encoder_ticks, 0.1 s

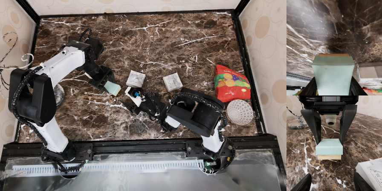R joints 56 118 27 76 0 -1, 244 52 53, 54 80 -27, 83 -56 1, 70. L joints -20 115 79 -63 26 -74, 289 130 59, -26 -37 -89, 83 -55 -2, 50. Camera 4 -27 811, 30 0 -95, -3 -100 -1
2681,3392,2355,2909,2044,2040,70,1822,3352,2950,1326,2338,1208,50

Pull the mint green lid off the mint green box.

2681,3389,2353,2912,2043,2040,70,1816,3350,2952,1324,2353,1203,48
